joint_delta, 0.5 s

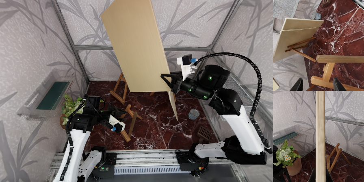R joints 47 75 111 -44 -3 9, 234 -47 538, 64 76 -11, 74 -65 -17, 8. L joints -8 49 66 -66 52 108, 157 147 310, 28 -83 -48, -53 28 -80, 41. Camera -144 94 876, 65 -3 -76, -2 -100 2

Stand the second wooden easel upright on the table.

R560583593304483644492 L501492532559545514499
